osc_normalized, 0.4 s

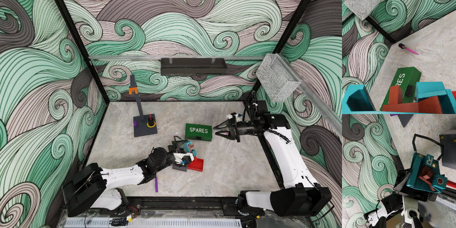R 254 -156 311, 18 87 -46, -37 -38 -85, 27. L 225 -31 192, 53 -83 -15, -66 -30 -69, 84. Camera -123 49 879, 64 1 -77, 0 -100 0

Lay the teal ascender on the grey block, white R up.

[0.000, 0.000, 0.000, 0.000, 0.000, 0.000, 0.40, -0.002, -0.104, 0.281, -0.187, -0.316, -0.090, -0.58]
